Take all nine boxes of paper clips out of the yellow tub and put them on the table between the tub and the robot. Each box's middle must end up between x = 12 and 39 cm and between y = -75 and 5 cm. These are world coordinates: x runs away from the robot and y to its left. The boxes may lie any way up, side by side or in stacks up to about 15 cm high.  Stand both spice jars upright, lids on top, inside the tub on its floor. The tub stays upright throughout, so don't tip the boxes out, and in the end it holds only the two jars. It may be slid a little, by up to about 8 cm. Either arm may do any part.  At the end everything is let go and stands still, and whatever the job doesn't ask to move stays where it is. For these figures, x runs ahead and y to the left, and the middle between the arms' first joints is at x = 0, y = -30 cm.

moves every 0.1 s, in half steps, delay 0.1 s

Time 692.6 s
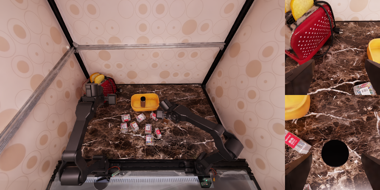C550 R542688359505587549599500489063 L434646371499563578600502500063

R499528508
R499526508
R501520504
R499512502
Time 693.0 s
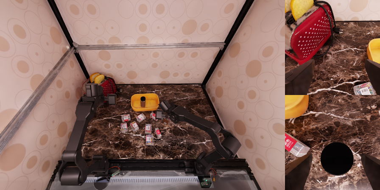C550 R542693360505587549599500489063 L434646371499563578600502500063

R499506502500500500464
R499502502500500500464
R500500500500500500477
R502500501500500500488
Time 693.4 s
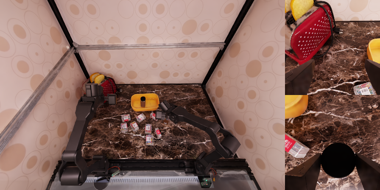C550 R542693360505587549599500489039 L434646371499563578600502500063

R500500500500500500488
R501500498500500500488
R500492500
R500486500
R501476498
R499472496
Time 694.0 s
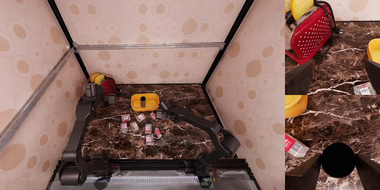C550 R542692360506587548599499489039 L434646371499563578600502500063

R499466496
R499468496
R499468496
R499466496
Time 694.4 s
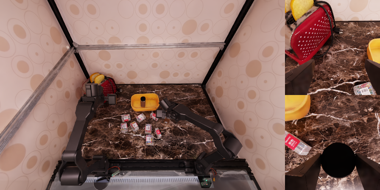C550 R542686359506587548599499490039 L434646371499563578600502500063

R499466496
R499470496
R499482497
R498492499
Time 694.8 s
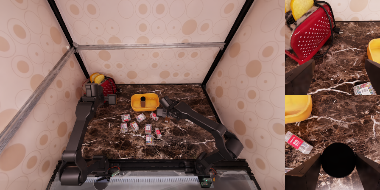C550 R542680358506587548599499490039 L434646371499563578600502500063

R499496502
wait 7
R496498505
R486492516498494499490
R474486531496486499490
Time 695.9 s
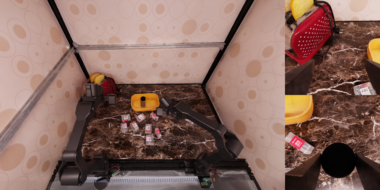C550 R541680359505587549599500490039 L434646371499563578600502500063

R463478544496478499490
R454478556496472499490
R448476566497468501490
R446476574497466501490
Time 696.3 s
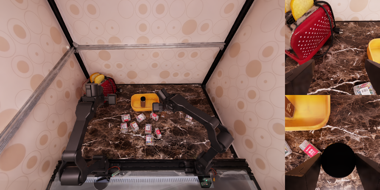C550 R532676370496589546600500508039 L434646371499563578600502500063

R447480577500464500490
R451484576503462499490
R457488574503464499490
R462492569504466499490
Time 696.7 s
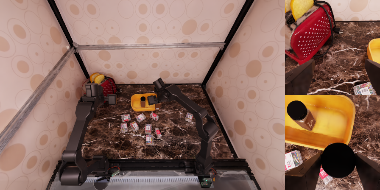C550 R522673386485589544595500533039 L434646371499563578600502500063

R469496561504470499490
R478498549504474499490
R483498536504480499490
R490500522504488501490
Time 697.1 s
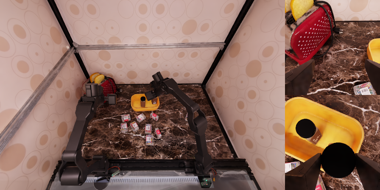C550 R518673396477587543587500549039 L434646371499563578600502500063

R497500509
hold
hold
hold
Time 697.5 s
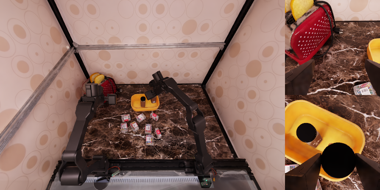C550 R517673397475587543586500551039 L434646371499563578600502500063

hold
R499512502
R497524503
R498528506
R497530508
R497528509
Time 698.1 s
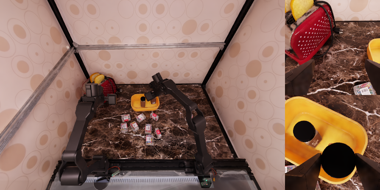C550 R517678398475587543586500551039 L434646371499563578600502500063

R495530507
R497524503
R497522503
R499526504
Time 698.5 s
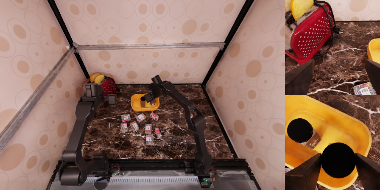C550 R516683399475587543586500551039 L434646371499563578600502500063

R498528506
R498526506
R499524504
R497518501
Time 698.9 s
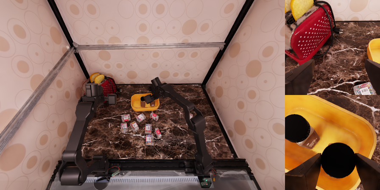C550 R516689399475587543586500551039 L434646371499563578600502500063

R499516502
R499518502
R500514500
R502508501
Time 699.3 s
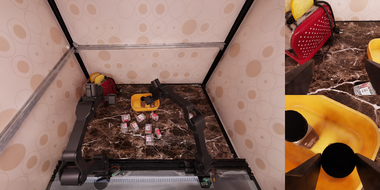C550 R516692400475587543586500551039 L434646371499563578600502500063

R500506500
R499504502500500500525
R500502500500500500525
R500498500500500500519
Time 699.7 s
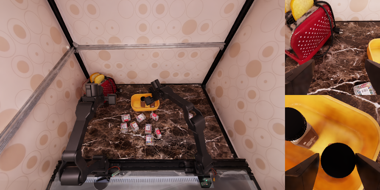C550 R516692400475587543586500551065 L434646371499563578600502500063

R502500501
R503488499
R502474494
R504478495
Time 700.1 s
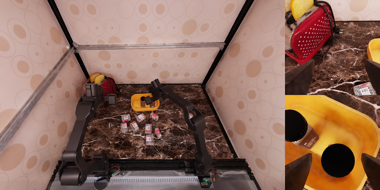C550 R516690399475587543586500551063 L434646371499563578600502500063

R505480493
R505480491
R507476492
R504484495
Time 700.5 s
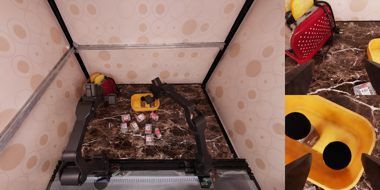C550 R517685398475587543586500551063 L434646371499563578600502500063

R503496499
hold
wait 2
R510496502
R533480501501506503500
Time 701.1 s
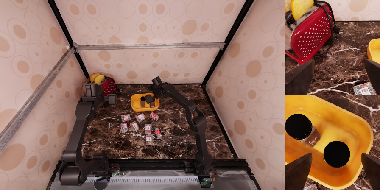C550 R517684398475587543586500551063 L434646371499563578600502500063

R566454500507512505500
R597434497511518504500
R619424488513522505500
R636416477515526505500
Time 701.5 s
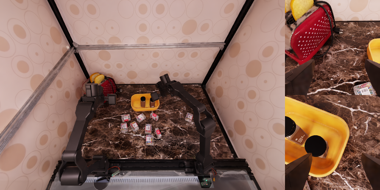C550 R534672397477583551591500541063 L434646371499563578600502500063

R646418461515530505500
R647424445518530504500
R641434432518530502500
R629448425518530502500
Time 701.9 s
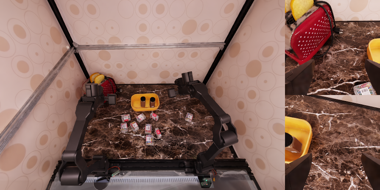C550 R564656388487575564598499521063 L434646371499563578600502500063

R613456422516528502500
R595470426515524501500
R572478435513520500500
R552488451509516499500
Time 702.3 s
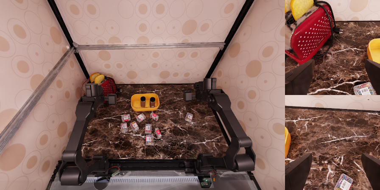C550 R584648374499568574600499503063 L434646371499563578600502500063

R530494470505508498500
R513498488
hold
hold
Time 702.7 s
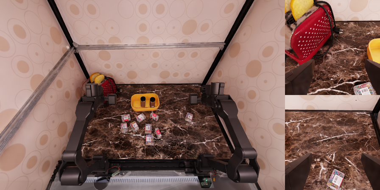C550 R587647370502566575600498499063 L434646371499563578600502500063

hold
hold
hold
hold
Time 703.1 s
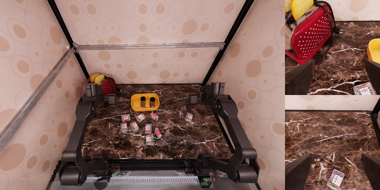C550 R587647370502566575600498499063 L434646371499563578600502500063

hold
hold
hold
hold
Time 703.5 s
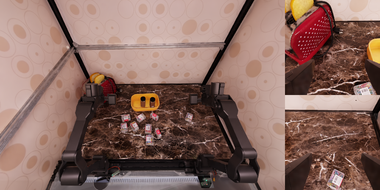C550 R587647370502566575600498499063 L434646371499563578600502500063

hold
hold
hold
hold
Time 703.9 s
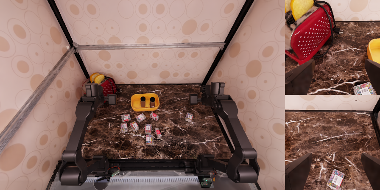C550 R587647370502566575600498499063 L434646371499563578600502500063

done
